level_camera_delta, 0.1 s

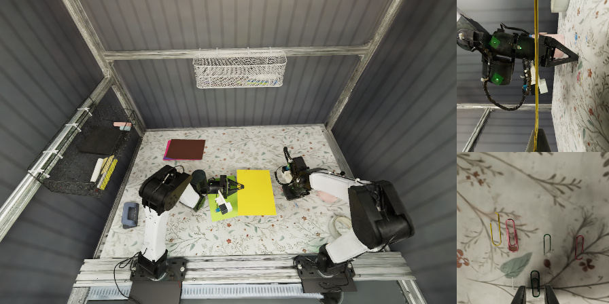R 260 802 367, -5 98 18, 97 1 25, 18. L 32 714 367, 100 1 0, -1 100 -2, 0. Camera 821, -2 79 62, 100 3 0

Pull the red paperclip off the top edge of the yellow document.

R492448514501517501499 L500500500500500500499
